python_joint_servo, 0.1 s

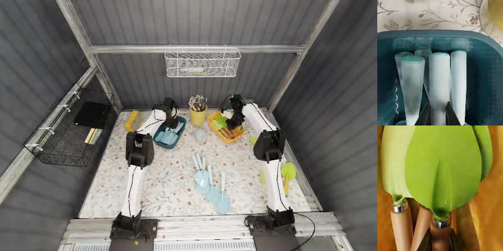R joints 8 146 140 -76 0 -23, 519 -223 65, 15 4 -99, 53 -85 4, 23. L joints -14 142 129 -55 4 9, 550 154 59, 34 -16 -93, -41 -91 1, 19. Camera -49 60 799, 63 -1 -78, -2 -100 -1
right.servo_j([0.147, 2.543, 2.448, -1.319, -0.007, -0.405])
right.gripper.move(0.023)
left.servo_j([-0.245, 2.477, 2.248, -0.961, 0.071, 0.151])
left.gripper.move(0.019)

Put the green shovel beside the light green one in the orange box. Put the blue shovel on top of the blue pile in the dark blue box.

right.servo_j([0.147, 2.564, 2.484, -1.356, -0.004, -0.404])
right.gripper.move(0.000)
left.servo_j([-0.247, 2.477, 2.250, -0.965, 0.066, 0.152])
left.gripper.move(0.000)
